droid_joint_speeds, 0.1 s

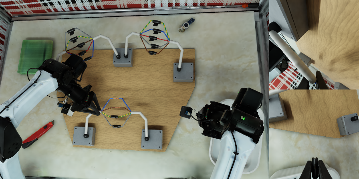R joints -28 77 58 -66 -29 -103, 246 -343 144, 31 39 -87, 93 -30 20, 10. L joints -28 128 101 -77 43 -118, 283 25 85, -48 -51 -71, 85 -5 -53, 10. Camera 123 -238 942, 26 14 -95, 0 -99 -14

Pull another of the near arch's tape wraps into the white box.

[-0.36, 0.13, 0.01, 0.13, 0.23, -0.24, 1.00, 0.00, 0.00, 0.00, 0.00, 0.00, 0.00, 1.00]
